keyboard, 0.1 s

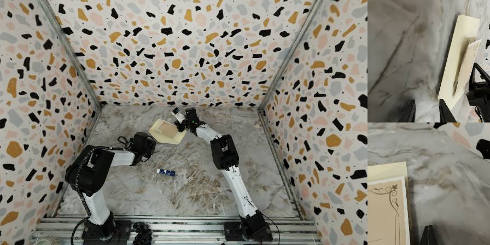R -41 858 686, -64 55 53, 63 0 77, 0. L -165 850 511, 28 68 68, 29 -73 62, 27. Camera 871, 1 78 63, 100 -1 0

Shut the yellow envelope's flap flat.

R> a1 f2 s1 k1 l1 L> d1 f1
